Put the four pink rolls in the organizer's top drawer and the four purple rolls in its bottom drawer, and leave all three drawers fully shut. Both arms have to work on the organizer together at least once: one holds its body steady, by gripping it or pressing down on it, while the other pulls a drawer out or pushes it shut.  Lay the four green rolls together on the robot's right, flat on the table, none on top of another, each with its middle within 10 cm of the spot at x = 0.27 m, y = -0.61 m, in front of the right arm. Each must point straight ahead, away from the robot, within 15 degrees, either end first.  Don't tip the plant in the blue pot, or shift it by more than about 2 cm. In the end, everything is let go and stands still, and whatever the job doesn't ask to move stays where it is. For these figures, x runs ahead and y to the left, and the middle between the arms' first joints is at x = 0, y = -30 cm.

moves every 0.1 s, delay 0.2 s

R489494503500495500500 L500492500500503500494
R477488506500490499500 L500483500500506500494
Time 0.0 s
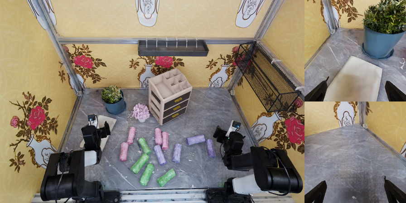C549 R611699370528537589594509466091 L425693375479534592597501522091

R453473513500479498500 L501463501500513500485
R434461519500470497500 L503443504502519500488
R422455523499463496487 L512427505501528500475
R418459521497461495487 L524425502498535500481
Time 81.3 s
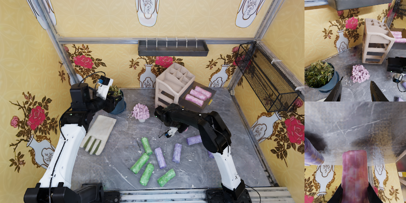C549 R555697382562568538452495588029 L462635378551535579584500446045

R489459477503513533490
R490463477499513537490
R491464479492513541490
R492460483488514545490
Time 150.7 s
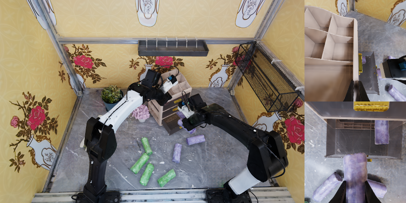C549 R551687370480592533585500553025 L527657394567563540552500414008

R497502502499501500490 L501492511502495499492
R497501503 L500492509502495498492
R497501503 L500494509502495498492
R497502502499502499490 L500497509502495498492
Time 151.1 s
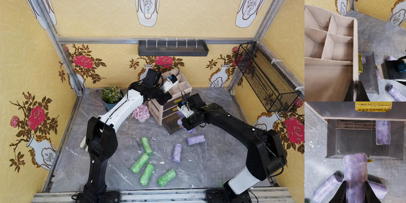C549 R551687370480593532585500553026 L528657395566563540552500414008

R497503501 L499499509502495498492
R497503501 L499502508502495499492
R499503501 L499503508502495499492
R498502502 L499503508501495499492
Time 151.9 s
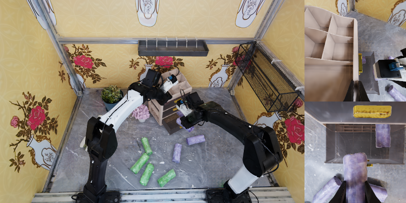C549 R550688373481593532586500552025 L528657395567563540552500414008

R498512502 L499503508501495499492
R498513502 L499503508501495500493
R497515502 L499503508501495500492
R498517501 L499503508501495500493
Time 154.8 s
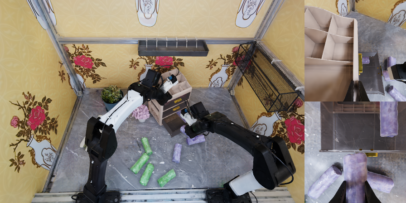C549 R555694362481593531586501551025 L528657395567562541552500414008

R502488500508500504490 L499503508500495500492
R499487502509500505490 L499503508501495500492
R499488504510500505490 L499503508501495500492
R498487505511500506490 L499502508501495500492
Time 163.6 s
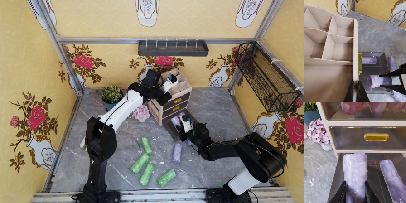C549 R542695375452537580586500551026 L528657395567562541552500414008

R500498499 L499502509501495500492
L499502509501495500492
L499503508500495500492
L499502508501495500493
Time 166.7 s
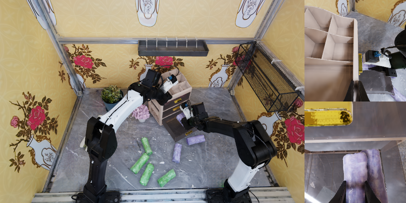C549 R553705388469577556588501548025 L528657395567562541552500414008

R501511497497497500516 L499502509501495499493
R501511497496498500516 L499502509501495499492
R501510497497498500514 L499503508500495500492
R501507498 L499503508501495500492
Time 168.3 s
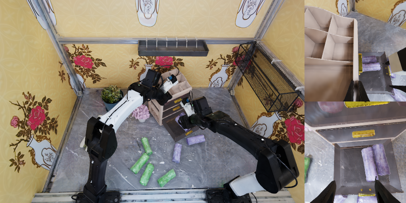C549 R546681371470581551590507543060 L528657395567562541552500414008

R504519442498544490500 L499502508501495500492
R505527452507545492500 L499501509501495499492
R507539464515542494500 L500502509501495499492
R510548471520539495500 L499502508501495500492
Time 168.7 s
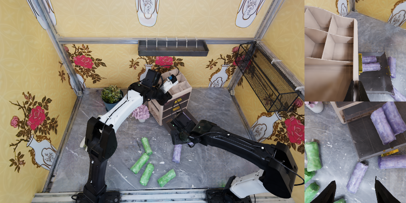C549 R538685347490589544599503515060 L528657395567562541552500414008

R512534485521531497500 L499503508500495500492
R507515497521524501500 L499503508500495500492
R504497507518517504500 L499502508501495500492
R505490509514511503500 L499502509501495499492
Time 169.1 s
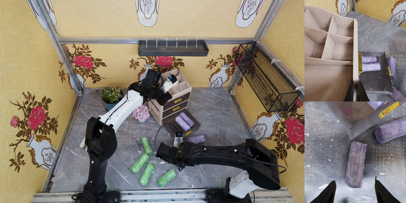C549 R537703333514584553599494485060 L528657395567562541552500414008

R506490507510507500500 L499502509501495499493
R507492504508504498500 L499503508500495500492
R507492503507502497500 L499503508501495500492
R507493503506501497500 L499502508501495500492
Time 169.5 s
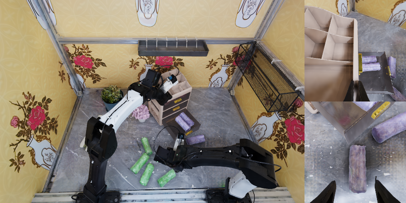C549 R537703335514581557597500475060 L528657395567562541552500414008

R507494502505501497500 L499502508501495500493
R506495502503501497500 L499503508500495500492
R504496501 L499503508500495500492
R503498500 L499502508501495500492
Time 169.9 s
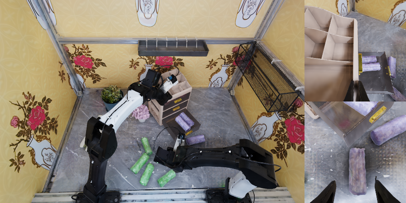C549 R537702336515578560597501474060 L528657395567562541552500414008

R501498500 L499502509501495499492
L499502509501495499492
L499503508500495500493
L499503508501495500492
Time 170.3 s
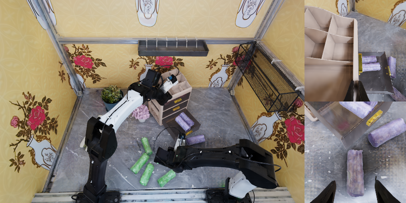C549 R538701336517577561596499474060 L528657395567562541552500414008

R498499500 L499502508501495500492
R498499500 L499503508501495500492
R498499500 L499503508500495500493
R498499500 L499502508500495500492
R498499500 L499502508501495500492
R498499500 L499502509501495499492
R500511504500498501500 L499502509501495499492
R501523508500496501500 L499503508501495500492
R504533512500496501500 L499503508501495500492
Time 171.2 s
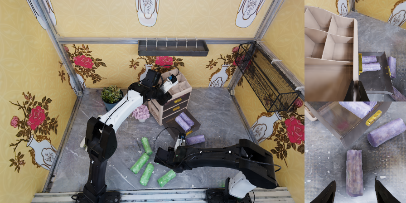C549 R539702336518577561597498474060 L528657395567562541552500414008

R505537515499497500500 L499503508500495500492
R502535516 L499503508500495500492
R499533515 L499502508501495500492
R498525509 L499502509501495499492
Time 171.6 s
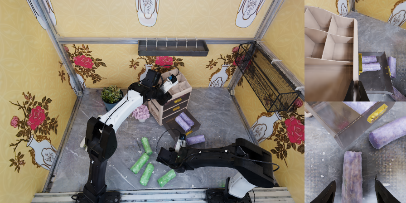C549 R541710340517577562597498476060 L528657395567562541552500414008

R499518505 L499502509501495499492
R499512501 L499502508501495500492
R502511500 L499502508501495500493
R504512499 L499503508501495500492
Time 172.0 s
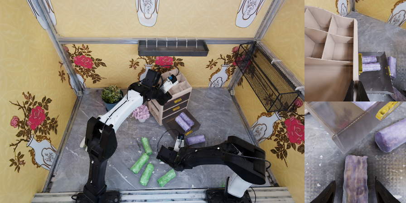C549 R539713342515576563597500478060 L528657395567562541552500414008

R505513499 L499503508500495500492
R505511499498500499460 L499503508500495500493
R503507499499500500460 L499502508501495500492
R501503499499500500460 L499502509501495499492
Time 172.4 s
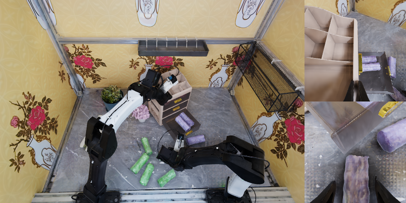C549 R540715342515577562598499478042 L528657395567562541552500414008

R501503499499500500471 L499502509501495499492
R501502499499500500472 L499503508500495500492
R501502499499500500472 L499503508500495500492
R501502499 L499503508501495500492
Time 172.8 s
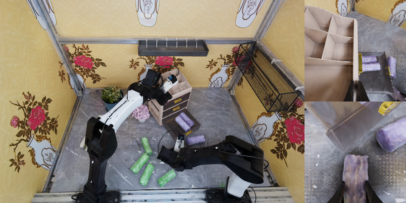C549 R540716342514577562598499478029 L528657395567562541552500414008

R501502499 L499502509501495499492
R501502499 L499502509501495500492
R501502499 L499502508501495500493
L499503508500495500492
L499502508501495500492
L499502508501495500492
L499502508501495500492
L499502508501495500492
L499503508500495500493
L499502508500495500492
L499502508501495499493
L500502509501495499492
R499485491 L499502509501495500492
R497470483 L499503508500495500493
R495447477 L499503508501495500492
R491427476 L499502508501495500492
R493417487504502503490 L499502508501495500492
R500418494504503502490 L499503508500495500492
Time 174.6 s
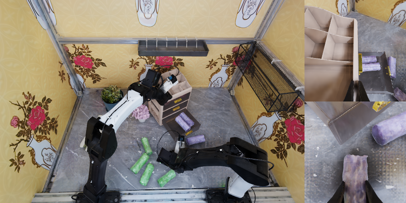C549 R540710337516579559598496480028 L528657395567562541552500414008

R509424502501501499490 L499503508500495500492
R511426506498498497490 L499502508501495500492
R511442520496492498490 L499502509501495499492
R512458533496488498490 L499502509501495499492
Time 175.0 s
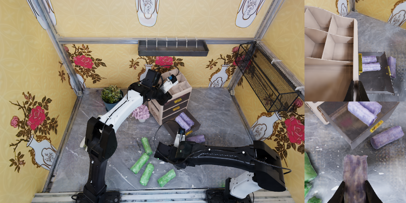C549 R536688335512580559598500480028 L528657395567562541552500414008

R513483546499477498490 L499502508501495500493
R505496554503467500490 L499503508501495500492
R498505567507458504490 L499503508500495500492
R490508577511453507490 L499503508500495500492
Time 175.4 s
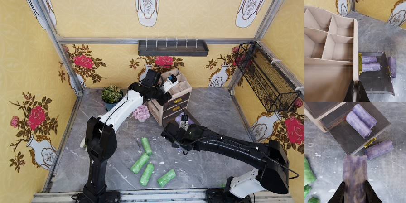C549 R543681346511584552599495488028 L528657395567562541552500414008

R482504581514452509490 L499502508501495500493
R476501579516453510490 L499502509501495499492
R473494562516461509490 L499502509501495499492
R474486545516469508490 L499503508500495500492
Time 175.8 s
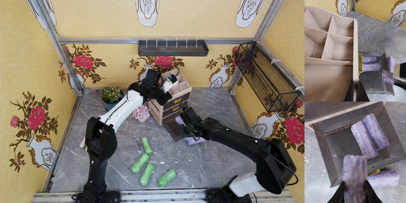C549 R550692366491587549598498522028 L528657395567562541552500414008

R476475530515479507490 L499503508500495500492
R479473521513487506490 L499502508501495500493
R483474517511493505490 L499502509501495499492
R487474517510496505490 L499502509501495499492
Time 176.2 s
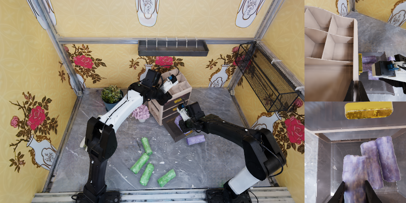C549 R547697376474584548588501547028 L528657395567562541552500414008

R489474517510498504490 L499503508501495500492
R490474517510499504490 L499503508501495500492
R491477515509500504490 L499503508500495500492
R494483511506500503490 L499502508500495500492
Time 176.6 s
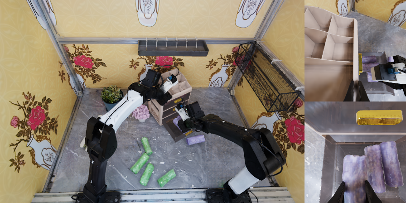C549 R546695377470582548586501551028 L528657395567562541552500414008

R497489505504501502490 L499502508501495500492
R499494502 L499502509501495499492
R500496500 L500502509501495499492
R502497500 L499503508501495500492
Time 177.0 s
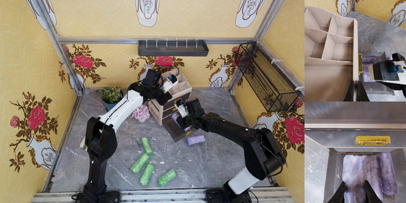C549 R544691381468578553586500551028 L528657395567562541552500414008

R502498499 L499502508501495500492
R502498499 L499503508500495500492
R501498499 L499503508500495500493
L499502508501495500493
R501502499 L499502509501495499492
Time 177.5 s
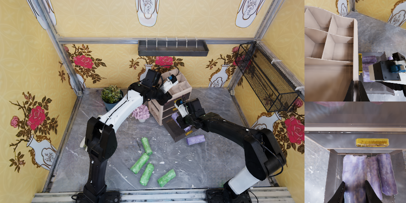C549 R544690381467578554586500551028 L528657395567562541552500414008

R501502499 L499502509501495499492
R501502499 L499503508501495500493
R501502499 L499503508501495500493
R500513499 L499503508500495500492
R498523500 L499503508500495500492
R497535501 L499503508501495500492
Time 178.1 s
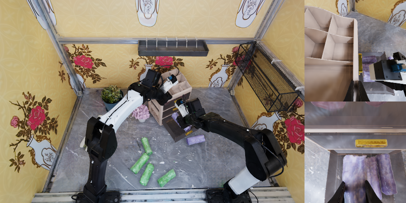C549 R544690381467577555586501551028 L528657395567562541552500414008

R496543501 L499502509501495499493
R497545502 L499502509501495499492
R498540503 L499503508500495500492
R501529506 L499503508500495500493
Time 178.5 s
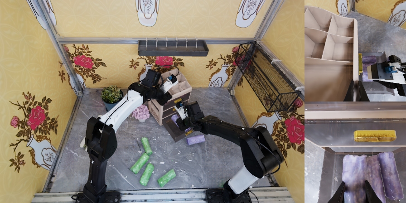C549 R544698381468577555586500550028 L528657395567562541552500414008

R504521508 L499503508501495500493
R504515506 L499502509501495499492
R504513503 L499502509501495500493
R502514500498498499490 L499503508501495500492
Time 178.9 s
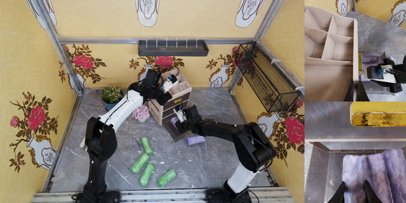C549 R544704383468577556587500550028 L528657395567562541552500414008

R502516497497497499490 L499503508501495500492
R502516497497497499516 L499502508501495500492
R502514496497498499516 L499503508500495500492
R500510497498498499514 L499503508500495500492
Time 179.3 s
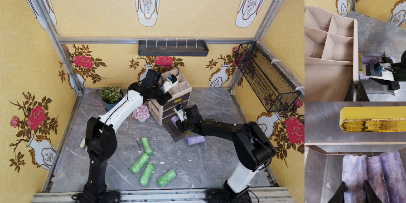C549 R545705384468577556587500550028 L528657395567562541552500414008

R500509497 L499502508501495500492
R500510496497498499500 L499502509501495499492
R500510496497499499500 L499502509501495499492
R503494492 L499503508500495500492
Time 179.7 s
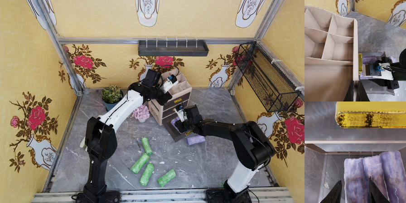C549 R545705384468576556586500550042 L528657395567562541552500414008

R506478489 L499503508501495500493
R513457482499496499519 L499502508501495500492
R519438478500492499519 L499502508501495500492
R530440477500477496510 L499503508500495500492
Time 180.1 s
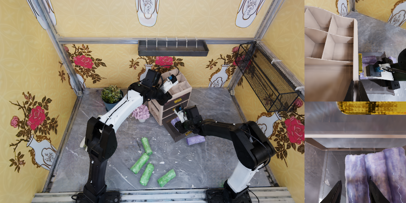C549 R545705382468578553586500552046 L528657395567562541552500414008

R536450476499463493500 L499503508500495500492
R539466472497454490500 L499502508501495500492
R536476464496448489500 L499502509501495499492
R529477458495444490500 L499502509501495499492
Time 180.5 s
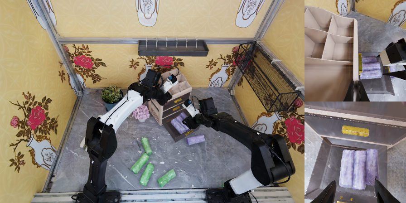C549 R557687381461577550575495566060 L528657395567562541552500414008

R526478457495443492500 L499503508501495500492
R524483456493442492500 L499503508500495500492
R523486454493442493500 L499503508501495500492
R521504453496448500500 L499502508501495500492
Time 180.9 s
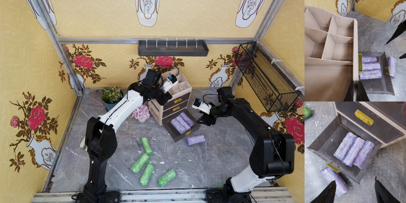C549 R571679378453583530537487592060 L528657395567562541552500414008

R522522453499454509500 L499502508501495500492
R513545458497469510500 L499503508500495500492
R502560469497480509500 L499503508500495500492
R492552480498488506500 L499502508501495500492
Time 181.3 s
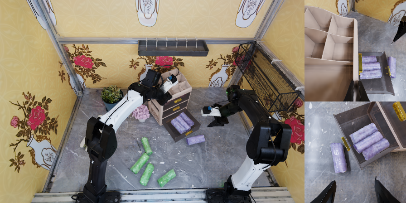C549 R581682372448585509492485599060 L528657395567562541552500414008

R491537493501493505500 L499502509501495499492
R493515500502496504500 L499502509501495499492
R493503499501498503500 L499503508500495500492
R493497495498499503500 L499503508500495500493
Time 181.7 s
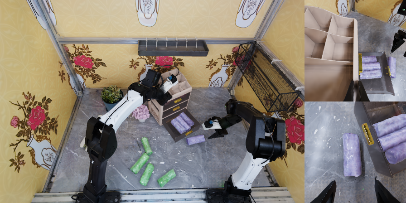C549 R583700367444583500481487597060 L528657395567562541552500414008

R492496491496499503500 L499503508501495500492
R492496489495499504500 L499502509501495499493
R492496488495499504500 L499502508501495500492
R493496488494499503500 L499503508501495500492
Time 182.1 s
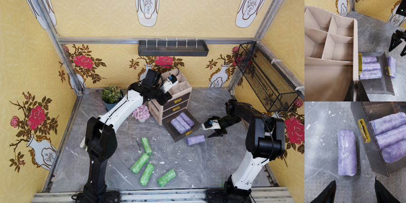C549 R583701369444583504480482596060 L528657395567562541552500414008

R494497489495499502500 L499503508501495500492
R496498492496500501500 L499502508500495500492
R498498496 L499503508500495500492
R500499498 L499502508501495500493
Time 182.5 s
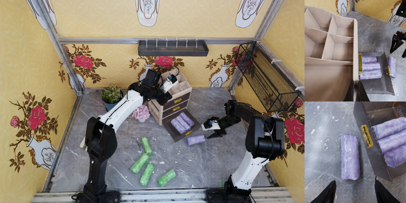C549 R581701367442582500479485597060 L528657395567562541552500414008

L499502509501495499493
L499502509501495499492
L499503508501495500492
L499503508500495500492
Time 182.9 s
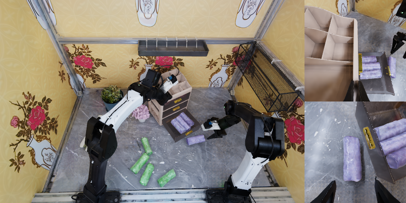C549 R581701366442581499479487597060 L528657395567562541552500414008

R493507498501497499495 L499503508500495500492
R485515495501494498495 L499503508501495500492
R483519496501495498500 L499502509501495499493
R487519502503497498500 L499502509501495499492
R494520508504500498500 L499503508500495500492
R496521510504501498500 L499503508500495500492
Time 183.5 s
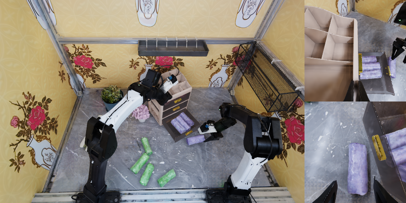C549 R575704362442581494474489596056 L528657395567562541552500414008

R495522509503501498500 L499502508501495500492
R494524508 L499502509501495499492
R494523508 L499502509501495499492
R495522508 L499503508500495500492
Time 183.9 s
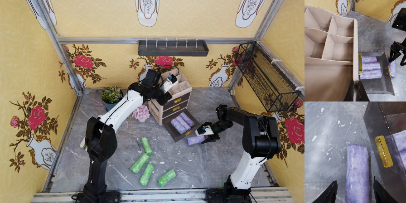C549 R573709363442582495474487596056 L528657395567562541552500414008

R498516509 L499502508501495500493
R500511508 L499503508501495500493
R501508507 L499502508501495500493
R501507506 L499503508500495500492
